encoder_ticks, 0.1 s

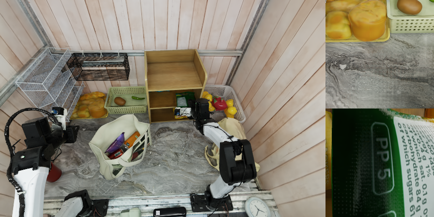R joints 6 93 59 10 -3 -89, 486 -245 185, 90 15 -42, 42 2 91, 58. L joints 14 51 65 -50 11 8, 273 336 294, 81 0 -58, 0 -100 0, 40. Camera -119 -55 879, 64 -3 -77, -4 -100 0
2118,3105,2716,2163,2016,1032,58,2203,2629,2793,1474,2172,2136,40

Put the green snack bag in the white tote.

2125,3079,2697,2122,2008,1040,48,2203,2629,2793,1474,2172,2136,40
